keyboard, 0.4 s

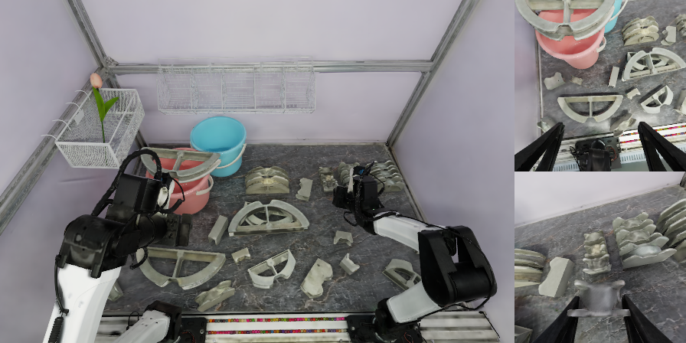R 309 774 542, -6 60 80, 98 21 -8, 53. L -207 557 299, 6 83 55, 99 0 -12, 92. Camera 864, 0 77 64, 100 0 0

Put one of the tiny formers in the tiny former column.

R> a6 f22 w1 i7 q4 l8 x41
